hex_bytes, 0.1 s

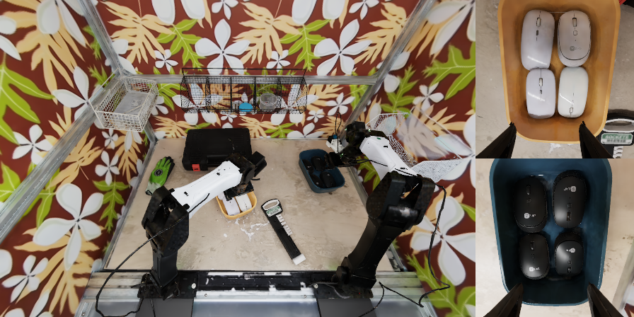R 436 660 488, -5 97 24, 99 0 17, 66. L -8 661 353, -12 97 23, 91 2 41, 62. Camera 795, 0 78 63, 100 0 0

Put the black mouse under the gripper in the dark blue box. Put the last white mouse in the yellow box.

7FB80080880080080050A8058017FB8008008005AE
